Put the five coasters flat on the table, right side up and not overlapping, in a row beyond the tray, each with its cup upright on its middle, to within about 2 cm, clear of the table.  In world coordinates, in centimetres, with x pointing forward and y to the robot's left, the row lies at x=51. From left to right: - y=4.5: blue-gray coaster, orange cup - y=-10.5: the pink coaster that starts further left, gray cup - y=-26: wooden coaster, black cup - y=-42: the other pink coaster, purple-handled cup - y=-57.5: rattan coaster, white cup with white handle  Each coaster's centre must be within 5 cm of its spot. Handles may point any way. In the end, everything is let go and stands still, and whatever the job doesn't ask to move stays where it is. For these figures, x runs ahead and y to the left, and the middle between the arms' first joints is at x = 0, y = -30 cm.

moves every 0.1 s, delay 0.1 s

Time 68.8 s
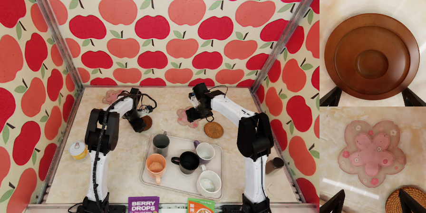C551 R550702398489596526593500537085 L472715392509599509559502419089

L538502514499499494500
L538503514499499495500
L538503513499499495500
L537503512499499495500
L537504511499499495500
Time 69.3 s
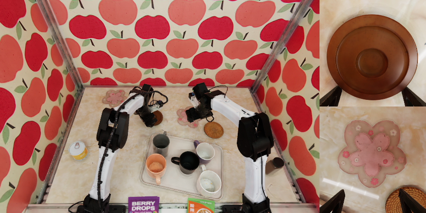C551 R550702398489596526593500537085 L487715401514598513559502420089

L532504509499499495500
L526504507498499496500
L514496500497499497500
L504488496497499498500
L496477491497499499500
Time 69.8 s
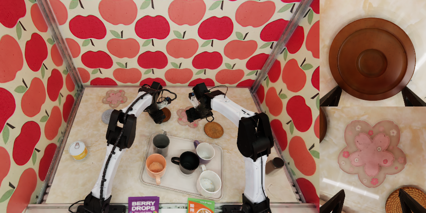C551 R550702398489596526593500537085 L498715406517597515560502420089

L494467492
L495462494
L496461496
L497468495
L498473496501500497500
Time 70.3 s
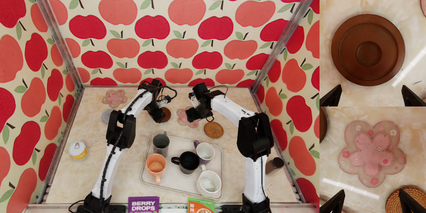C551 R550702398489596526593500537085 L497710404516598511560499420089

L499475498502500497500
L500476500503500497500
L500476502503500496500
L500476502504500496500
L500478503503500497500
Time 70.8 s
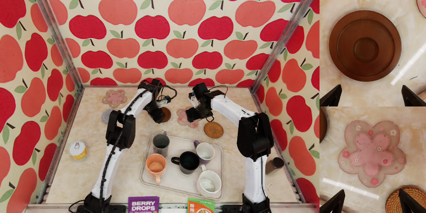C551 R550702398489596526593500537085 L497708403516598510560498420089

L499484502502500498500
L498495501
L498505499
L498507498
L499506499
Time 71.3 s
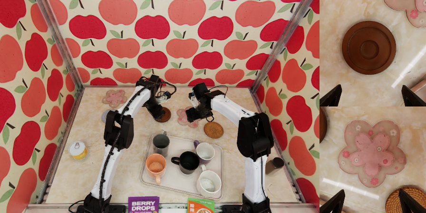C551 R550702398489596526593500537085 L497702404519597513560499420089

L500506499
L500506499
L500506499
L500506500
L500505500
L500505500
R513499489498506500500 L500505500
R525498477496511499500 L500505500
R545497457492519498505 L500505500
R560488446491526498505 L500505500
R562485446492527498505 L500504500
R557490449492526498500 L500502500
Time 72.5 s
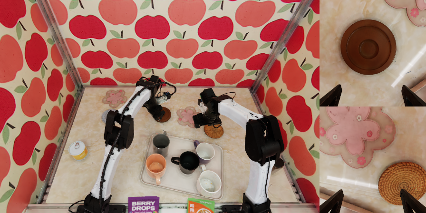C551 R563704386495598519598501521090 L497703403519597512560499420089

R539503461493519499500
R525512470494513499500
R513510481496507499500
R507504489499504499500
R504498495
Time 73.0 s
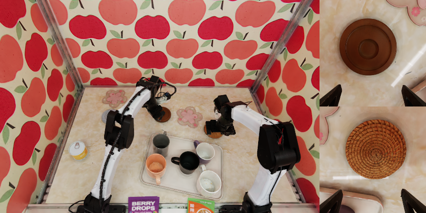C551 R576706375499599511600501501092 L497703403518598512560498420089

R503497495
R503497493
R503497492
R503497492
R503496494
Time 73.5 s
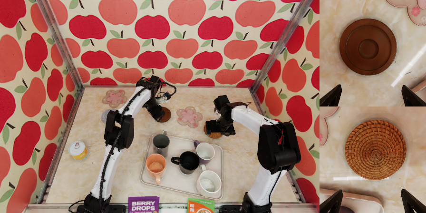C551 R577706375499599512600501500092 L497703403518598512560498420089

R502496497
R502498498
R501500497
R501501497
R500501498
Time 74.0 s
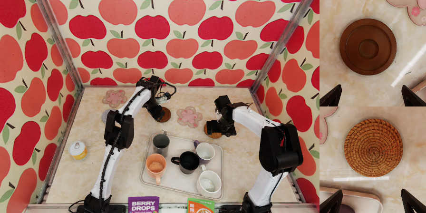C551 R577705374500599513600500499092 L497703403518598512560498420089

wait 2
R501510501
R501520501498500500500
R501525502497500500500
R501527506496500500500
R501526506495500501500
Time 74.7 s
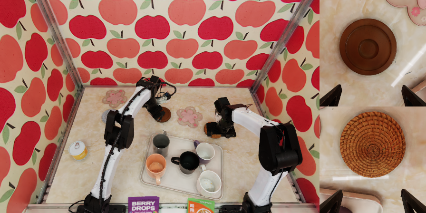C551 R577708373500599511600500499092 L497703403518598512560498420089

R501524506494500501500
R499516507496499501500
R498511508
R497506507
R497505507
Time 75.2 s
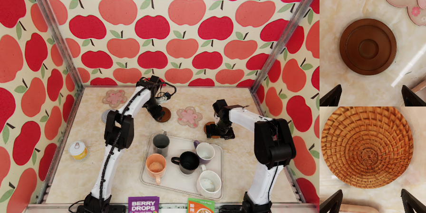C551 R579714373501600506600499498092 L497703403518598512560498420089

R497505506
R497505506
R498505505
R499504503
R499502502
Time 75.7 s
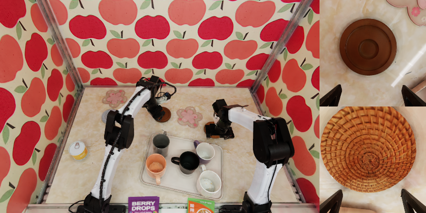C551 R578715375501600505600499499092 L497703403518598512560498420089

hold
hold
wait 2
R500501504
R500503509
R501503512
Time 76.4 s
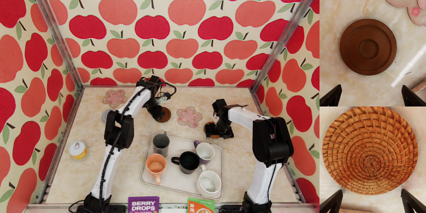C551 R578715376500600506600500499092 L497703403519598512560498420089

R502504512
R504503513501500500500
R506502513
R508502517502500499500
R510502522503500499500
